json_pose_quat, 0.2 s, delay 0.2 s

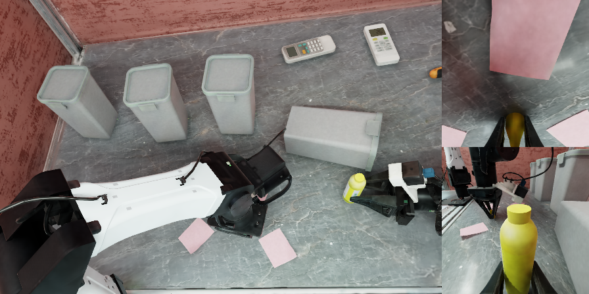R 248 -139 51, 8 99 -8, 100 -9 -1, 29. L 182 85 16, 0 0 -100, -19 -98 0, 19. Camera 8 4 697, 46 18 -87, 8 -98 -16
{"right": {"position": [0.248, -0.139, 0.051], "rotation": [0.461, -0.542, -0.494, -0.499], "gripper": 0.029}, "left": {"position": [0.182, 0.085, 0.016], "rotation": [0.002, 0.995, -0.095, 0.000], "gripper": 0.019}}

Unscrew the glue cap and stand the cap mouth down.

{"right": {"position": [0.209, -0.110, 0.052], "rotation": [0.494, -0.510, -0.527, -0.466], "gripper": 0.014}, "left": {"position": [0.181, 0.087, 0.014], "rotation": [-0.003, 0.996, -0.093, -0.003], "gripper": 0.006}}
